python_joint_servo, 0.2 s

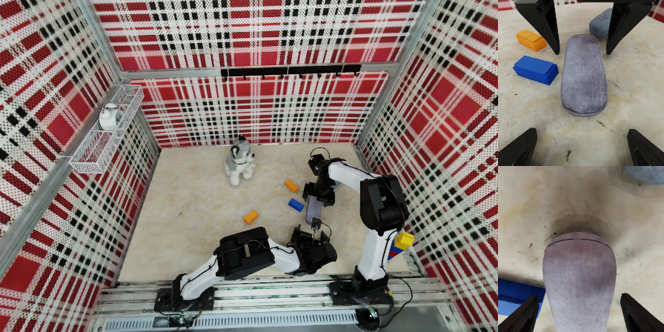R joints 13 113 80 -57 0 32, 352 -226 43, -1 1 -100, -34 -94 0, 77. L joints -79 132 75 15 -51 -35, 226 -178 31, 85 -32 -43, -35 -94 0, 89. Camera -135 68 881, 65 0 -76, -3 -100 -2
right.servo_j([0.223, 1.965, 1.388, -0.995, -0.006, 0.556])
right.gripper.move(0.077)
left.servo_j([-1.376, 2.297, 1.302, 0.270, -0.886, -0.604])
left.gripper.move(0.089)

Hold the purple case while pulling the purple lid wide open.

right.gripper.move(0.078)
left.servo_j([-1.352, 2.365, 1.353, 0.300, -0.874, -0.590])
